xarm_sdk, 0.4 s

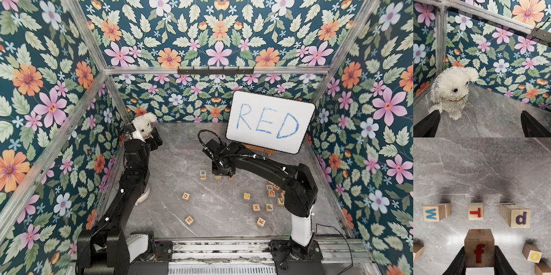R 309 -11 137, 30 1 -95, -2 -100 -2, 29. L 406 330 300, 98 14 -13, 17 -94 28, 93. Camera -122 63 907, 64 0 -77, -1 -100 0
right.set_servo_cartesian([308.7, -11.0, 137.0, -179.0, -17.4, -1.3])
right.set_gripper_position(265)
left.set_servo_cartesian([405.6, 330.4, 300.4, 115.1, -71.9, 74.1])
left.set_gripper_position(850)

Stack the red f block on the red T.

right.set_servo_cartesian([316.9, -4.6, 122.1, -180.2, -18.7, -1.0])
right.set_gripper_position(151)
left.set_servo_cartesian([405.5, 330.5, 300.6, 115.0, -71.9, 74.3])
